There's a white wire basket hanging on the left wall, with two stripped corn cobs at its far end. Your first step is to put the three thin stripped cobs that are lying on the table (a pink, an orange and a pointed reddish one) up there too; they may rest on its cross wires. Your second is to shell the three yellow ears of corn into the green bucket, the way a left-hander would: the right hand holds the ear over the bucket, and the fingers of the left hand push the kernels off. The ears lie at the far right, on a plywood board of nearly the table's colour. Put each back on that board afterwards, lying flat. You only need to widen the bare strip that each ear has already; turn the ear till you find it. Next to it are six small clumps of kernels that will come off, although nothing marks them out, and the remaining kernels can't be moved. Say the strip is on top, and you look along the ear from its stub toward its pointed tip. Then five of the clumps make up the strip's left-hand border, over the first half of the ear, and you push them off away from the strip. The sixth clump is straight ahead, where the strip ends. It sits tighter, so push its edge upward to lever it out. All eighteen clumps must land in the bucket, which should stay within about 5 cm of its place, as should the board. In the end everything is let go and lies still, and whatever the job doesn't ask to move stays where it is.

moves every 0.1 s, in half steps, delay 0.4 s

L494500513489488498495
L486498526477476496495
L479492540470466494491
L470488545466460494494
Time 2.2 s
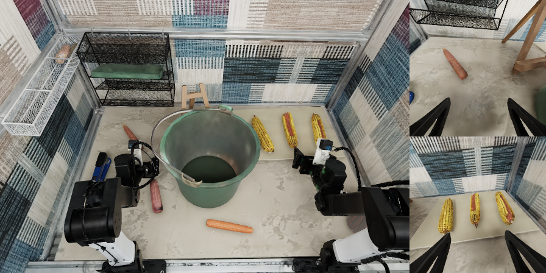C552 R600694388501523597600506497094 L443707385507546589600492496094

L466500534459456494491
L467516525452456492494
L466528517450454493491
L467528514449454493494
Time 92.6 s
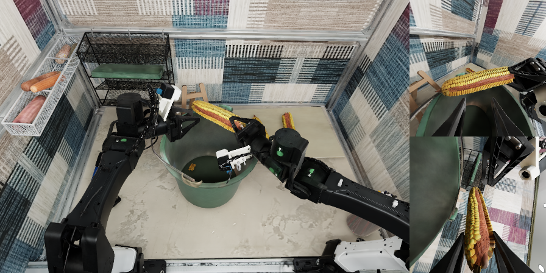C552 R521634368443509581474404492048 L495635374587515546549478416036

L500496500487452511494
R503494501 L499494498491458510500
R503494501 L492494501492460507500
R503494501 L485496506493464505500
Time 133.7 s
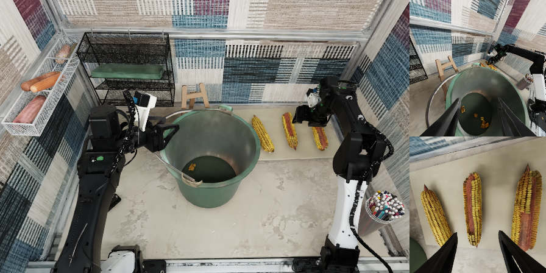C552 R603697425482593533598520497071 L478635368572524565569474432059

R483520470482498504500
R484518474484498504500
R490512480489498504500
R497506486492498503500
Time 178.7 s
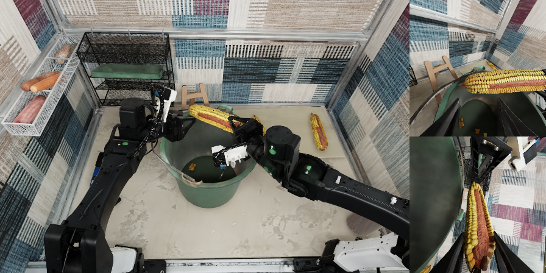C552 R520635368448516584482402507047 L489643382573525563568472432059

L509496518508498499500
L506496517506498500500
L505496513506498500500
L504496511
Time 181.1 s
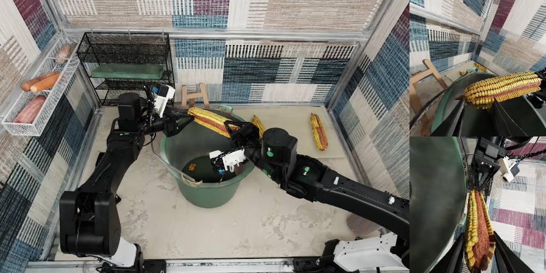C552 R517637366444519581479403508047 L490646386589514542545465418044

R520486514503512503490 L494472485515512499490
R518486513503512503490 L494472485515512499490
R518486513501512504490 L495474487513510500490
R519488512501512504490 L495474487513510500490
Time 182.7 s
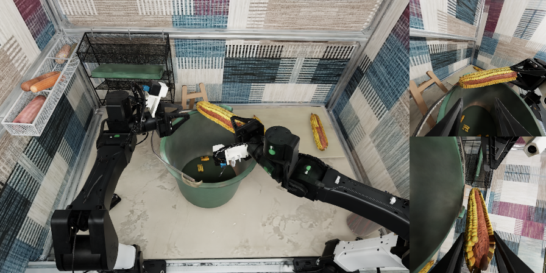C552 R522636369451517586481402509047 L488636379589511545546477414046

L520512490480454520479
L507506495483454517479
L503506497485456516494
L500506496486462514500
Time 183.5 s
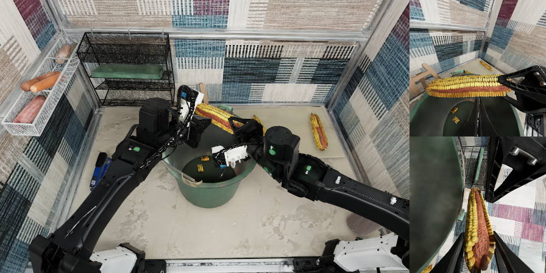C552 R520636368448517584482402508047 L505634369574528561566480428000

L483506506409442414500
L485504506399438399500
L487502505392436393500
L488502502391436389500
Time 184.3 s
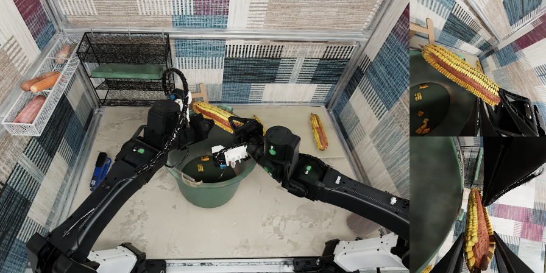C552 R520635368448516584482402508047 L507634368567534566563427473000

L496506512479474467500
L497512514489480483500
L497512516494484489500
L500512517495486493500
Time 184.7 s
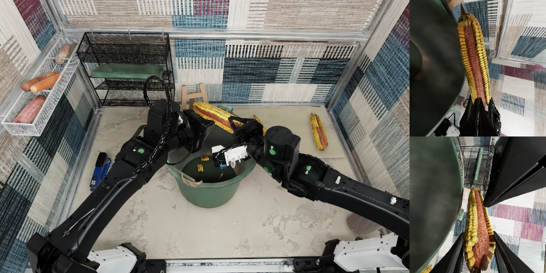C552 R520635368448516584482402508047 L507634368568533566516406531000

L499518515495486498500
L499522513494488500500
L498524511494488500500
L496524512494488500500
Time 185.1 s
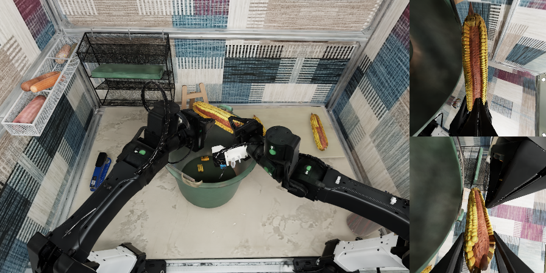C552 R520635368448516584482402508047 L507633370567530568505407536000

L496524512494488500500
L496526512494488500500
L495524510494490502500
L496518508494492502500
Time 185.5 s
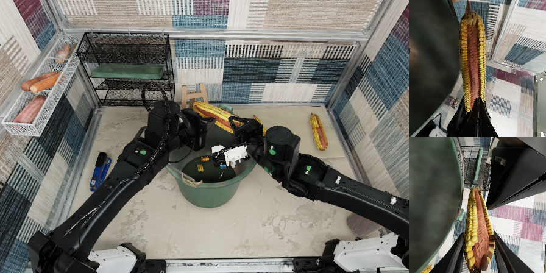C552 R520635368448516584482402508047 L508633370568528568504407535000

L496506506498494501500
L498502501
hold
hold
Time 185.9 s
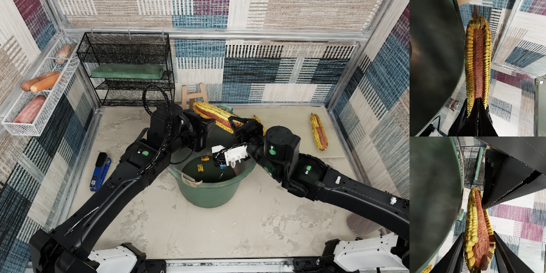C552 R520635368448516584482402508047 L508635371566530569503407537000

hold
hold
hold
L495496493
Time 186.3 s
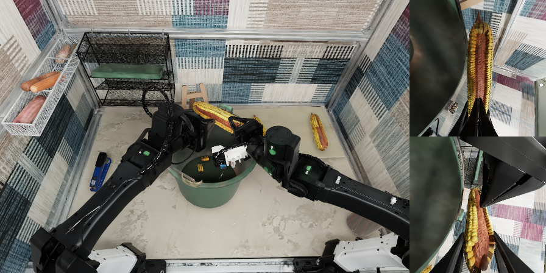C552 R520635368448516584482402508047 L507636372563531571502408538000

L492494490
L488490492495514504500
L485486493490528508500
L490486497495526504500
L506490498504520499500
L521508492503514497500
L521510499501510497500
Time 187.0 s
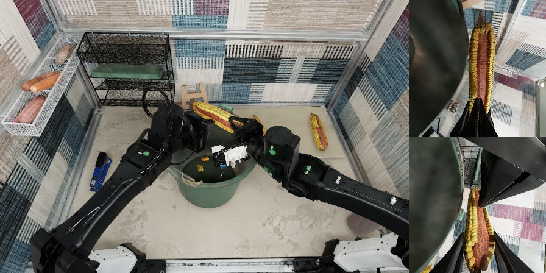C552 R520635368448516584482402508047 L506636372564532569504408540000

L517504506502506499500
L515496505504506499500
L511496502502506499500
L506494500
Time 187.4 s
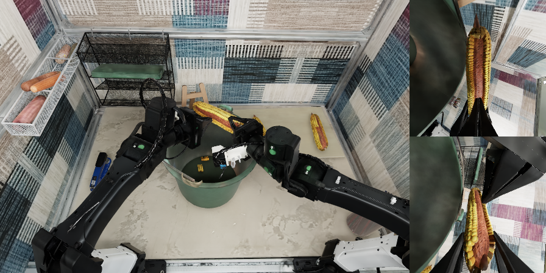C552 R520635368448516584482402508047 L505636373568533565506408540000

L506494500
L506494500
L506494500
L506492500
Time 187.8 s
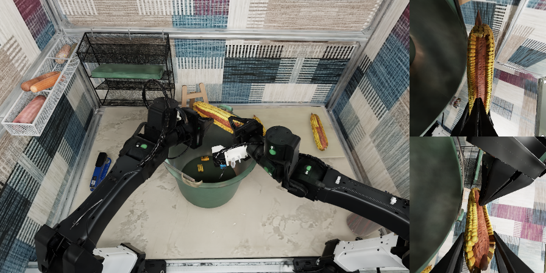C552 R520635368448516584482402508047 L506637373569533565506408540000

L504490499
L502490499
L500488500
L500490500
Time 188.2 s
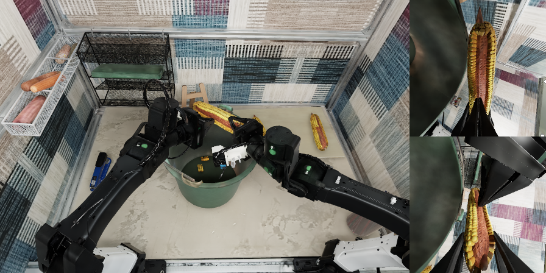C552 R520635368448516584482402508047 L507637373570533564506409540000

L500492500
hold
hold
hold
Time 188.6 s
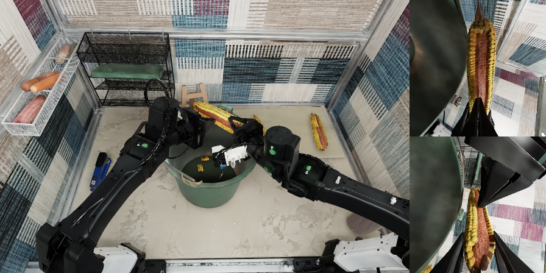C552 R520635368448516584482402508047 L507637373570533563507408540000

L505500507504500499500
L510498515
L516502520506500498500
L518508519
L516506515504500499514
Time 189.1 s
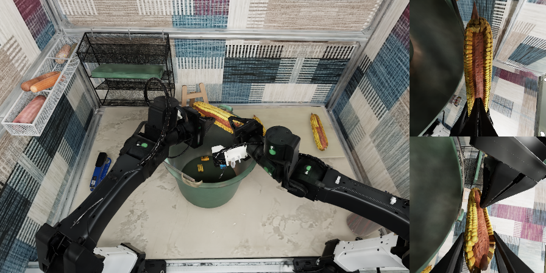C552 R520635368448516584482402508047 L507636373571532563507408539000

L514508514502500499506
L510508511502498499506
R494504496497494499490 L508504510
R491504493497492499490 L505502509502498499508
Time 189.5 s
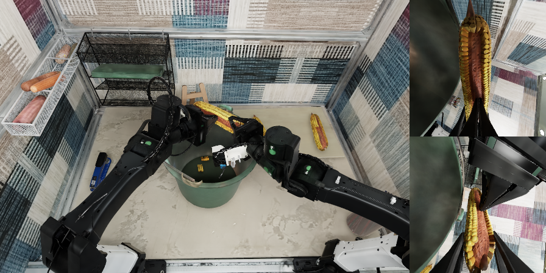C552 R521635369450516585482402508047 L510636376571530563506407537002

R491504493497492499490 L505504507502498499506
R491502493497492499490 L505504507
R490502491497492499490 L502502506
R490502491497492499490 L504502505
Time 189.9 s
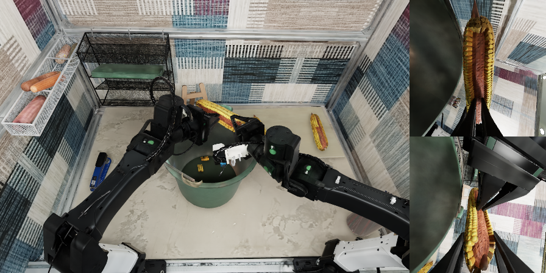C552 R522635369452515586482402508047 L511637376572530563506407537008

R490502491499492498490 L504502505
R490502491499492498490 L501502504496500501512
R488502492500492500490 L501502502493502505512
R488500490500492500490 L500500500485504512512
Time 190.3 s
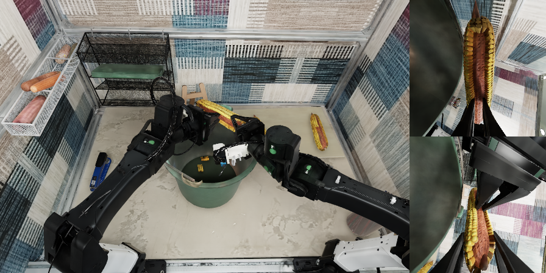C552 R522635370452516586482402508047 L511637377572530563506407537012

R485496488500492504490 L497494499479506518510
R482492485500492504490 L495492498474508522507
R479498482499490503490 L492492495473508525500
R478502480500488500490 L493498492472508528500
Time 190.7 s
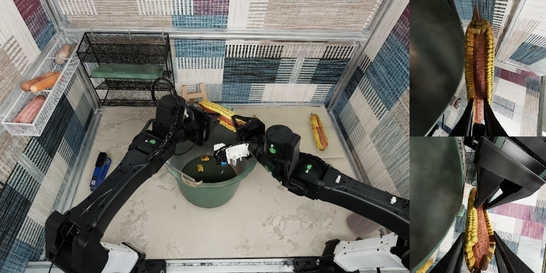C552 R523636370453517587480402509047 L511638377571533562508408539018

R475508479499488498490 L492506490472510528500
R475510479499486498490 L489506487475510524505
R475510479499486498490 L486506486480508520505
R475510477499486498490 L478504476492504507500
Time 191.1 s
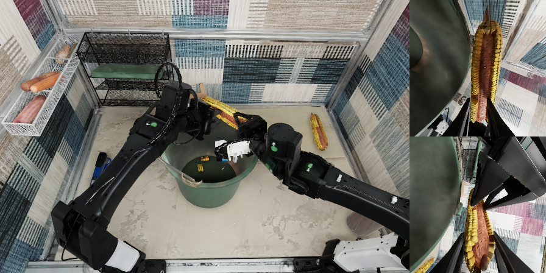C552 R524634371454515588483402508047 L512637377568548555519415549026

R475510479499486498490 L471502468503500497500
R475510479499486498490 L462494467515496484496
R482502487500492500490 L462480472524494474500
R497498499 L477474483521496475500
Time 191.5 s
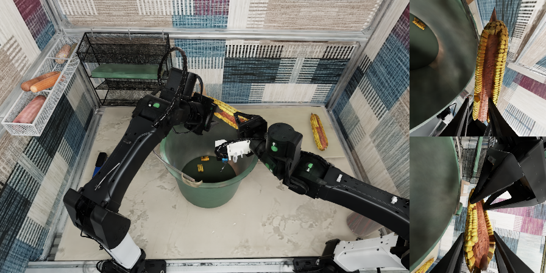C552 R524634371455515588483402508047 L512637377564561547531424558030

R510496509503508501490 L483472500526496471483
R519498516503512501490 L485472510531494467484
R519500516502512499490 L485482512527494471482
R521498518503514501490 L489482510521494475490
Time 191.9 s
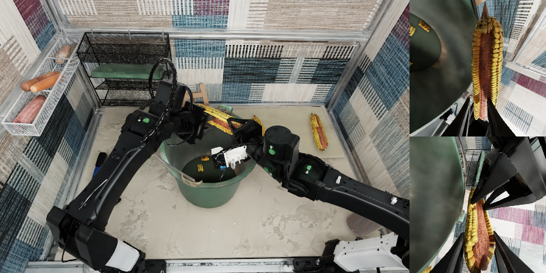C552 R519636367446518582481402508047 L506639372565555551526420554027

R522494520503514501490 L493478509515496482500
R521496516503512501490 L496484508508496488500
R515498512500510500490 L496490506504496492500
R511500507500506500490 L497498503
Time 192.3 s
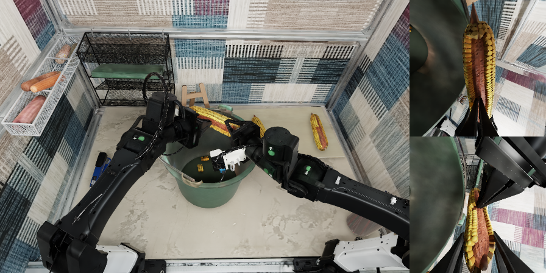C552 R518636366444518581481402508047 L505639373570540559514411543001

R508502505 L496506500
R508506504 L495510498
R505506502 L493512498494498500500
R504508500 L492514496494498502500
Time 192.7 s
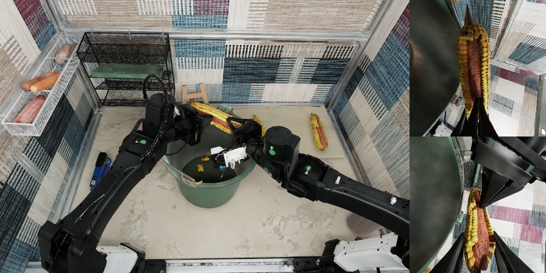C552 R519635367446516583482402507047 L506636375572531562508407537000

R503506501 L492514496492498503500
R502506499 L493514494492500503500
R502506499 L493514494494500502500
L495514493494500502500
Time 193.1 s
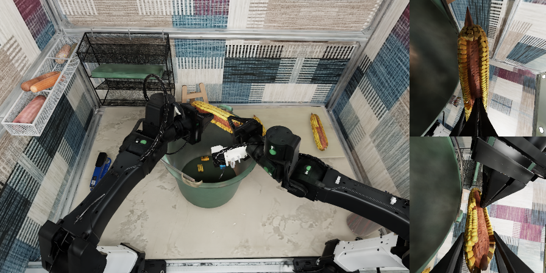C552 R520634368447515584483402507047 L506635376572529563506407536000

L494512496494500502500
R500496500 L494506496
R500494500 L497500497
R500494500 L497496497
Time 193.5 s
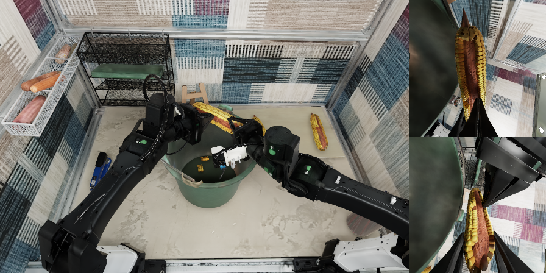C552 R520636368448517584481402508047 L506636376572530563507407537000

R500494500 L497494499
R500494500 L497492499
R500494500 L497492499
R500494500 L500492500
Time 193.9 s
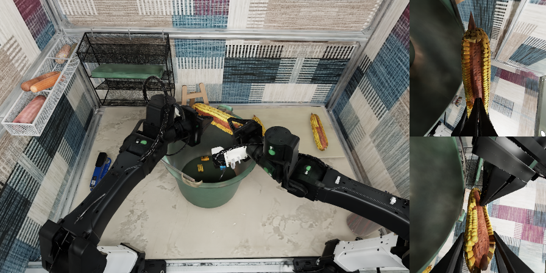C552 R520636368448517583481402508047 L506638376572532562507408539000

R500494500 L500494500
R499494498 L500496500
R499494498 L500496500
R499494498
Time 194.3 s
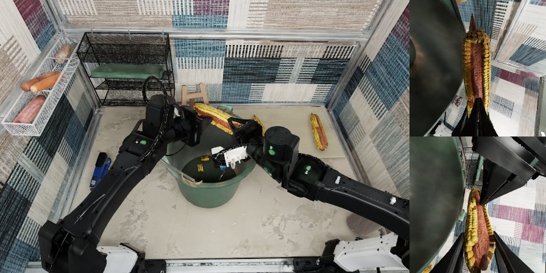C552 R520636368448517584481402508047 L506638375571532562507408539000

R499494498
R500494500 L500496500
R500494500
R499496498 L500496500
R499494498
R500496500 L504498505
R500496500 L508498510
R500496500 L512502515504500499500
L518504519
L521508522504500499514
L524514523502500499506
L520514520500500500505
L516510515
L513510512500500500509
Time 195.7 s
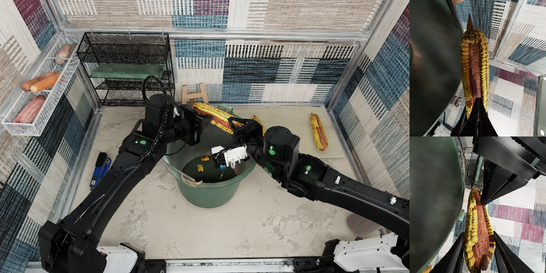C552 R520636368448517584481402508047 L506637376571531563507408538000

L510506511500498500507
L510506511
R499504496 L510506511
R497504497 L510506509
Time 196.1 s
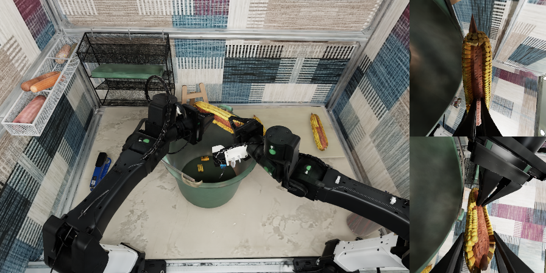C552 R521635369449516584482402508047 L507638378572531563507408537008

R496504495 L507504508
R493502494 L504502505496500501512
R491500493 L501500502493502505512
R488498492 L498500501485504512511
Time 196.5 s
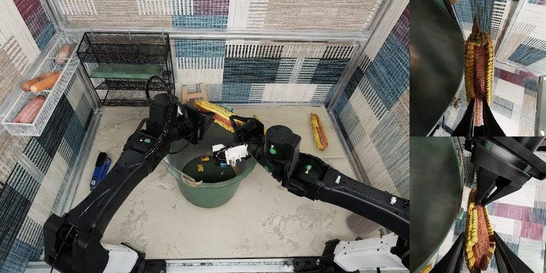C552 R521635369450516585482402508047 L508638378571530563507407537012

R486498490501494502490 L495500498479506518510
R485498488499492503490 L496500495476508522508
R482500487498490501490 L497506491474510527500
R489502493500494500490 L492522484469512531500
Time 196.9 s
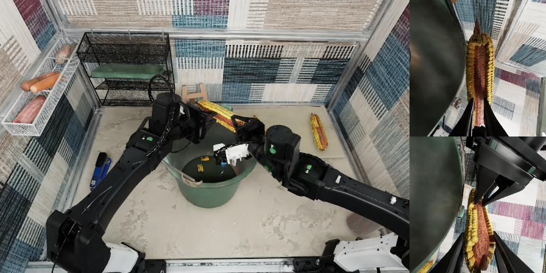C552 R523636370452517586481402508047 L509639379571533562508409540017

R489502493 L491524482467512531500
R490502495 L487524477471512526500
R492502495 L484522474474510522500
R492502496 L475518467487506511505
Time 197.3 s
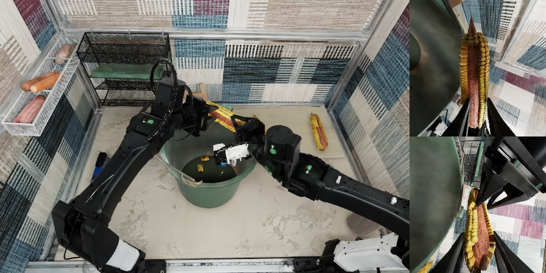C552 R522635369451516586482402508047 L509636380569546556518414548027

R496502500 L470514464496502501505
L471504457510498488496
R507496508 L472490453521496477495
R514492514503510501490 L492478454529494470481
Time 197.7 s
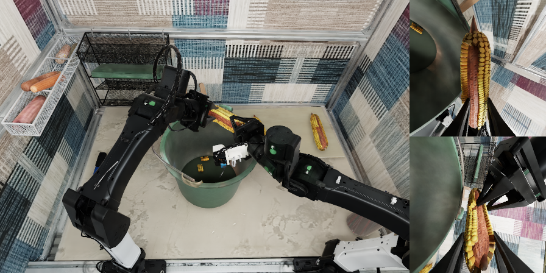C552 R521635369449516585482402508047 L509636379565559548529422556028

R523492521503514503490 L508472459529496468483
R525492523503518503490 L516476468524496472491
R522494520503516501490 L521482482518498479489
R519500516500512500490 L516486492515496484490
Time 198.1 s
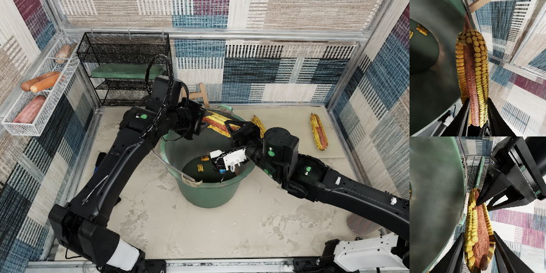C552 R517637365443518580480402508047 L504637375566553553523418552024

R512504510499508498490 L512488493512496487500
R506506504 L507490491509496490500
R500506500 L504492492506498493500
R497506497 L503498497
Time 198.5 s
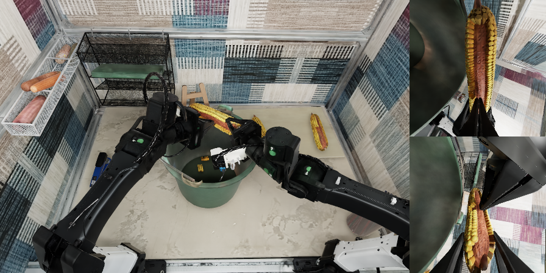C552 R519635367446516582482402507047 L507635370571538559512411543000

R497506497 L504504499
R497506497 L502510495
R497506499 L500514494
R497506499 L498518494
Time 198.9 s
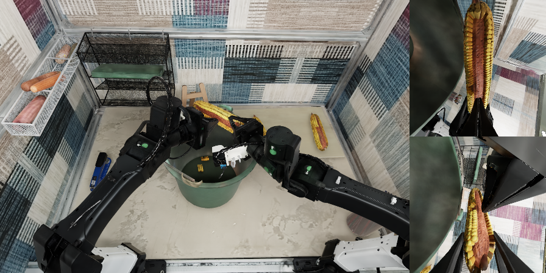C552 R521635368449515584482402507047 L510634371571532562508408539000

R497506499 L498520494
R497506499 L498520494
R497506499 L498520494
R497506499 L498518494
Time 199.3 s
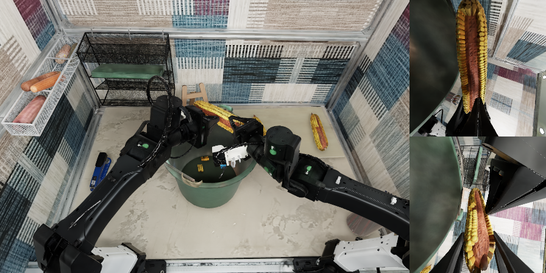C552 R521635368449515584482402507047 L510632371571530563506407537000

R498506501 L498508494
R498504501 L498502494
R498504501 L498498494
R497504499 L498498494
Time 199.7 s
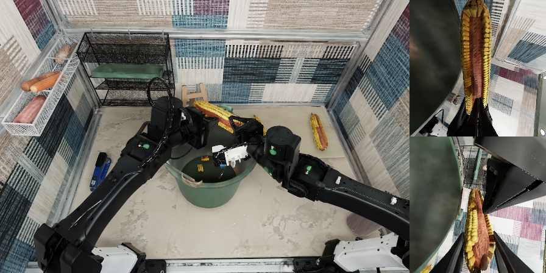C552 R521635368449515584482402507047 L510634371571531563507408538000

R498504501 L498498494
L498498494
L499500496
hold
hold
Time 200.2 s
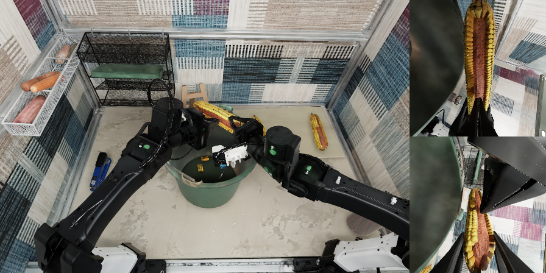C552 R521635368449516584482402507047 L510635371571532563507408539000

hold
hold
hold
hold
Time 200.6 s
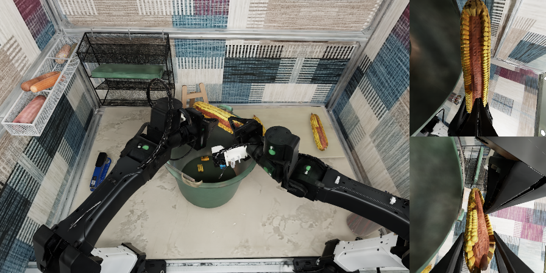C552 R520635368449516584481402508047 L510634370571532563507408538000

hold
L494498496
L488496490
L478498498499500503500
L471498509497502503500
L475500513
L480498516498504505500
L487494516500508504500
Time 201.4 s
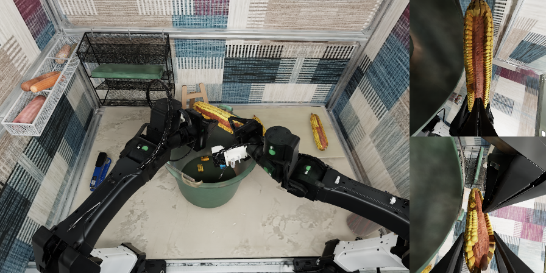C552 R520635368449516584481402508047 L509635370571532562507408539000

L484492521500506504500
L489492517501506504500
L502492512506504500500
L511492513512502493500
